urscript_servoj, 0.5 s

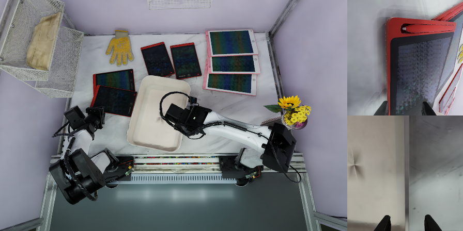R joints 62 89 66 -56 10 74, 164 -38 105, 22 9 -97, -20 -97 -14, 34. L joints 32 66 17 -3 26 -60, 259 372 35, 70 -10 -71, 71 -9 70, 34. Camera -45 4 911, 30 1 -95, -1 -100 -1
servoj([1.0904, 1.5529, 1.1568, -0.9746, 0.1678, 1.2989]) # right
rq_move(164) # right
servoj([0.5510, 1.1482, 0.2962, -0.0597, 0.4567, -1.0543]) # left
rq_move(164) # left

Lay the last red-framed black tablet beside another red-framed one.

servoj([1.1276, 1.4931, 1.3429, -1.2151, 0.1823, 1.3467]) # right
rq_move(161) # right
servoj([0.6141, 0.9484, 0.4849, -0.5379, 0.4743, -0.9604]) # left
rq_move(165) # left
